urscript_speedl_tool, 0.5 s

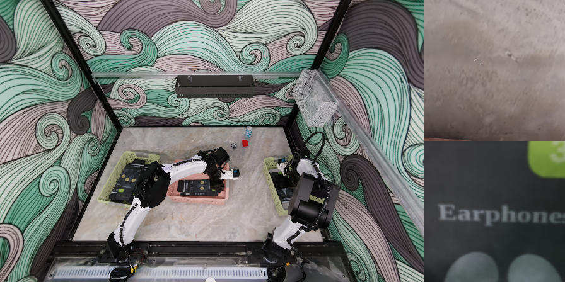R 347 833 411, -9 99 11, 99 7 13, 78. L 43 863 441, 33 94 -1, 3 -2 -100, 58. Camera 883, 0 76 65, 100 1 0

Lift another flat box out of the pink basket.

speedl(in_tool([0.000, 0.000, 0.000, 0.00, 0.00, 0.00]), a=5) # right
rq_move(44) # right
speedl(in_tool([0.010, -0.013, 0.001, 0.00, 0.00, 0.00]), a=5) # left
rq_move(111) # left
